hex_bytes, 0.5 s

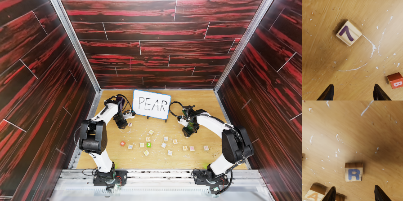R 265 838 376, 1 100 0, 80 -1 60, 51. L -215 816 430, -1 100 -1, 54 0 -84, 52. Camera 891, 0 78 63, 100 0 0

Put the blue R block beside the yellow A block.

7F58029017FD8037FC72C800800800800800800738
